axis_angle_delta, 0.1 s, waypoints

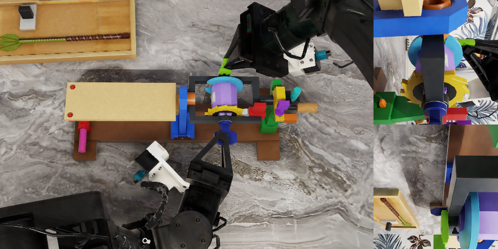R 368 -92 159, 2 55 -84, -100 0 -2, 7. L 251 -76 111, 95 -30 0, -1 -4 100, 8. Camera -4 -6 834, 36 -2 -93, 1 -100 3

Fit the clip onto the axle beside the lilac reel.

right position: 0.0 0.0 -0.2; rotation: 0.07 0.87 0.48 1.0; gripper: 0.0
left position: 0.0 0.0 0.0; rotation: 0.66 0.57 0.49 0.8; gripper: 0.0
